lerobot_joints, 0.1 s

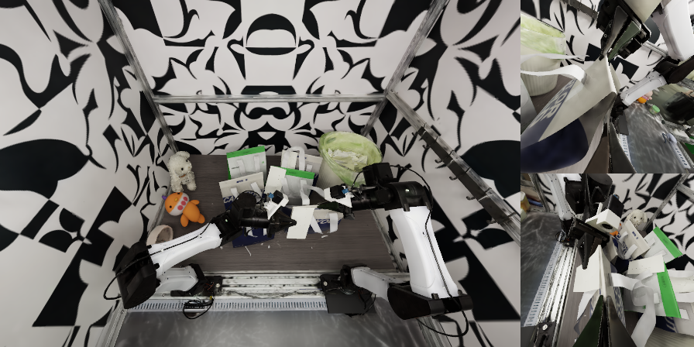R joints 5 67 88 -88 -53 -77, 181 -154 353, 17 82 -55, 97 -5 23, 5. L joints -52 72 47 15 39 -17, 149 -63 289, -5 -99 -14, -91 -1 41, 0. Camera -118 61 893, 63 -2 -78, -1 -100 1
{"right_j1.pos": 4.9, "right_j2.pos": 66.8, "right_j3.pos": 88.4, "right_j4.pos": -87.7, "right_j5.pos": -52.9, "right_j6.pos": -76.6, "right_grip.pos": 5, "left_j1.pos": -51.8, "left_j2.pos": 71.5, "left_j3.pos": 46.9, "left_j4.pos": 15.5, "left_j5.pos": 39.0, "left_j6.pos": -17.0, "left_grip.pos": 0}

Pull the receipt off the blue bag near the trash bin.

{"right_j1.pos": 4.7, "right_j2.pos": 67.1, "right_j3.pos": 88.5, "right_j4.pos": -88.1, "right_j5.pos": -53.3, "right_j6.pos": -77.5, "right_grip.pos": 0, "left_j1.pos": -52.8, "left_j2.pos": 71.6, "left_j3.pos": 41.4, "left_j4.pos": 20.6, "left_j5.pos": 38.1, "left_j6.pos": -17.5, "left_grip.pos": 0}
